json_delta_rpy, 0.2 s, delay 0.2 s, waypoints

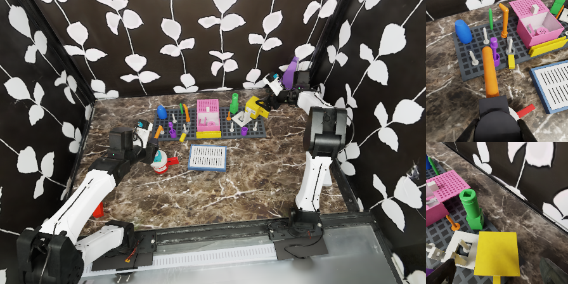R 546 -280 142, 59 63 -51, 73 -68 0, 84. L 310 202 169, 69 -32 -65, -40 -92 2, 35. Camera -160 3 880, 55 -4 -84, -9 -100 -1

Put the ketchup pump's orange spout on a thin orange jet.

{"right": {"position": {"x": 0.2, "y": 0.3, "z": 0.8}, "rotation": {"roll": -0.6, "pitch": 0.0, "yaw": -0.1}, "grip": 0.93}, "left": {"position": {"x": 1.4, "y": -0.6, "z": 28.3}, "rotation": {"roll": -0.5, "pitch": -0.8, "yaw": 0.2}, "grip": 0.00}}
